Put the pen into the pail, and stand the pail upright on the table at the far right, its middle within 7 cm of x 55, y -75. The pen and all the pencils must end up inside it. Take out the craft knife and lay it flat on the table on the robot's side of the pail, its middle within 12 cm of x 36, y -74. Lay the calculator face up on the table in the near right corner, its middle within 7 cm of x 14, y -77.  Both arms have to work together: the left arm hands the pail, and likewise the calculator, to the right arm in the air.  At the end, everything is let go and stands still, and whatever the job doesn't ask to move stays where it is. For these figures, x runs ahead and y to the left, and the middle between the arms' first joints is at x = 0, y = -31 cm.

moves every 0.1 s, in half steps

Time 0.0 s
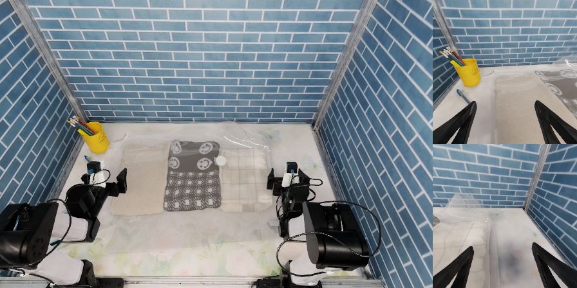C550 R568694381510516598599490491092 L407689378512517598599503487092

L495500517496498499500
L489502534491496497500
L476496571480490495490
L464492598473486494490
L451488606462480491486
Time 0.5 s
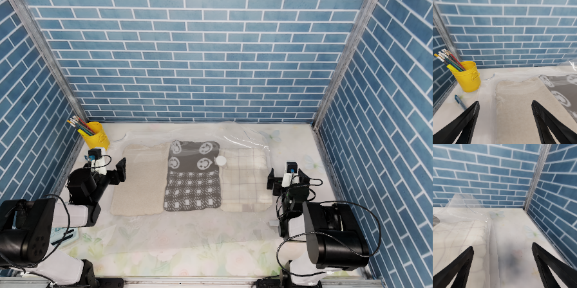C550 R568694381510516598599490491092 L405685390510522597599501489080

L441500599452476490491
L438508588443474490486
L438514582439472489490
L437520578436472489486
L434522575435470490491
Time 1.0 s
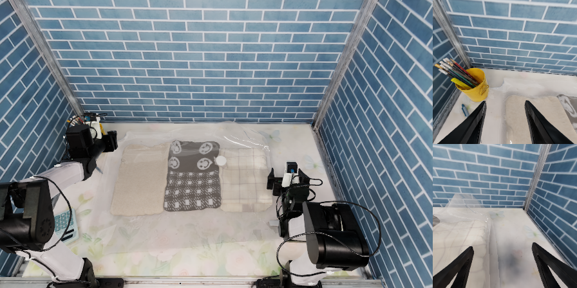C550 R568694381510516598599490491092 L395675413499544590600496504059

L434534569436470492487
L436544564436470492491
L440560551438472493487
L440568542440472493492
L447572521446474496490
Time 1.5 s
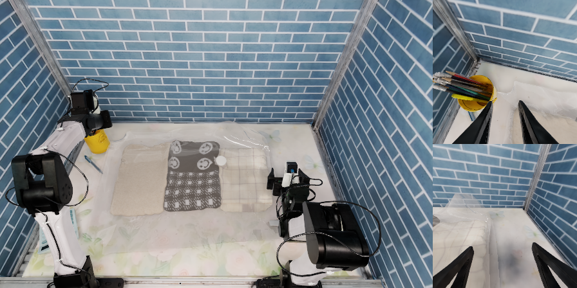C550 R568694381510516598599490491092 L386677433489569572598496520039

L449568507450476497493
L464554485462482499500
L475534479473486499500
L484522473483490500500
L486510486492492500500
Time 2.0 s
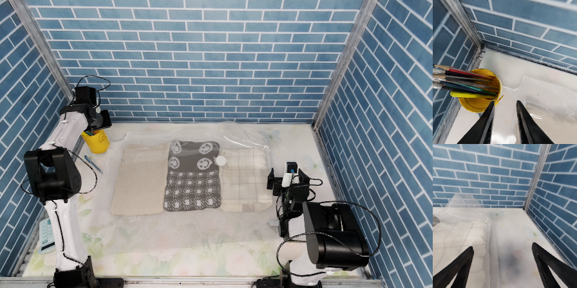C550 R568694381510516598599490491092 L382683434484580558596499527034

L487506493496494502500
L487504496
L487502499
L490502502
L493502502
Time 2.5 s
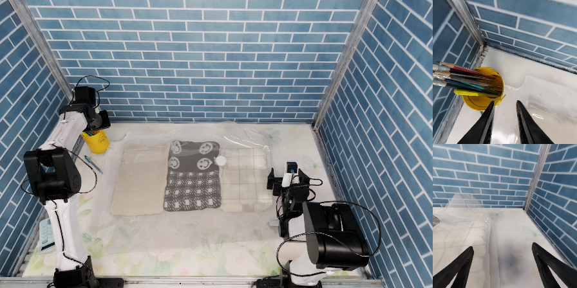C550 R568694381510516598599490491092 L381683433483581556596500529034

hold
hold
hold
hold
L492514514501498499500
L482528527501496499500
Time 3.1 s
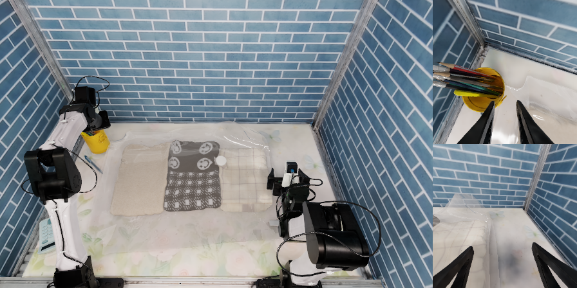C550 R568694381510516598599490491092 L380684434482581556595500530034

L475544537500494500500
L474554539499494499500
L481548534
L485538530
L492520517500498500487
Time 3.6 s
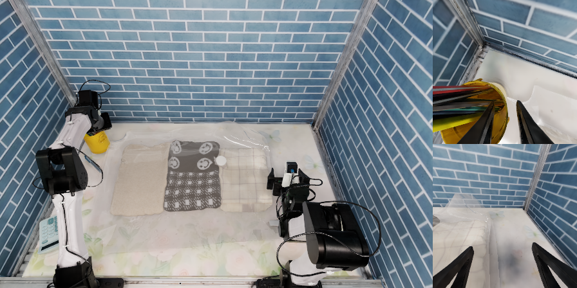C550 R568694381510516598599490491092 L376694441481581555595500533031

L496506507500500500487
L499498499500500500493
L499496499
L499496499
L499496499
L499496499
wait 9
L503496500
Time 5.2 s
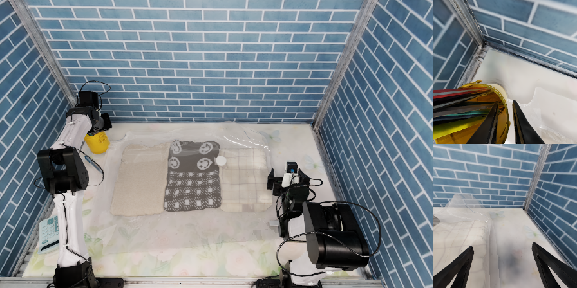C550 R568694381510516598599490491092 L376696442481582554594500533022

L501494501
L501492501
L501492501
L501490501
L501492501
L500490503
L501490501
L500490503
L500492503
L501492501
L501492501
L501492501
L501496501
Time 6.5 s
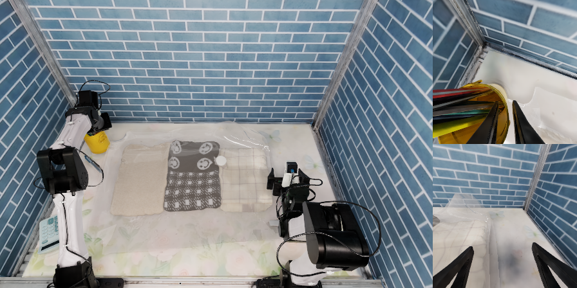C550 R568694381510516598599490491092 L376695442481581555594500533022

hold
hold
hold
L500504500500500500495
L500504500500500500495
L500504500500500500494
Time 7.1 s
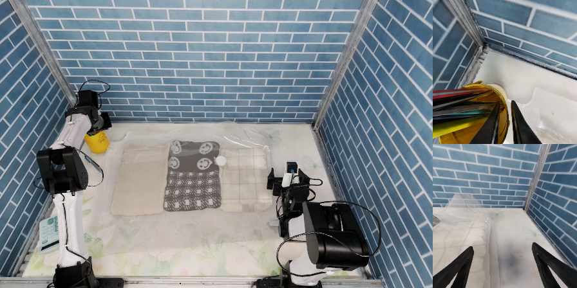C550 R568694381510516598599490491092 L376694442481581555594500533017

L501504499500500500494
L501504499500500500494
L501502499499500499495
L500496500500500500495
L500494500500500500495
